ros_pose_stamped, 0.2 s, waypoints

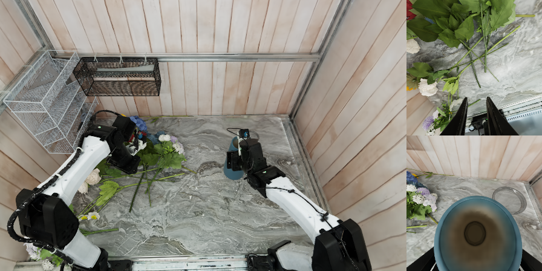R 365 -200 194, 80 9 -59, 11 -99 0, 80. L 311 218 181, 12 -2 -99, -47 -88 -4, 30. Camera -117 -42 901, 63 -2 -77, -3 -100 0
right_pose: {position: {x: 0.3647, y: -0.2001, z: 0.1937}, orientation: {x: -0.892, y: -0.048, z: -0.450, w: 0.025}}
right_gripper: {position: 0.0803}
left_pose: {position: {x: 0.3111, y: 0.2176, z: 0.1811}, orientation: {x: -0.968, y: 0.243, z: -0.062, w: 0.003}}
left_gripper: {position: 0.0296}

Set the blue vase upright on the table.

right_gripper: {position: 0.0753}
left_pose: {position: {x: 0.3271, y: 0.1988, z: 0.1813}, orientation: {x: -0.952, y: 0.296, z: -0.077, w: -0.022}}
